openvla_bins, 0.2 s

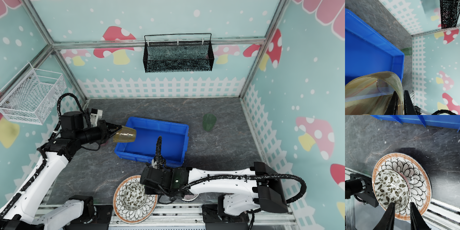R -96 300 707, -50 35 79, 87 20 45, 22. L -240 59 737, 71 -17 69, 50 -56 -66, 6. Camera 880, -1 -63 -77

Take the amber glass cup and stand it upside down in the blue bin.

133 110 127 124 120 146 59 128 128 128 128 128 128 0
